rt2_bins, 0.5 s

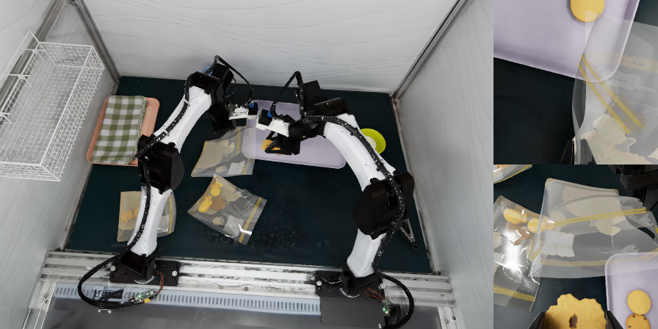R 354 -44 201, 1 67 -75, 100 -7 -5, 40. L 453 82 123, 6 -32 -95, -98 -18 0, 4. Camera -117 14 961, 47 1 -88, 6 -100 2

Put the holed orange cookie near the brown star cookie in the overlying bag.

0 128 170 93 131 130 129 155 128 128 126 128 129 128 255
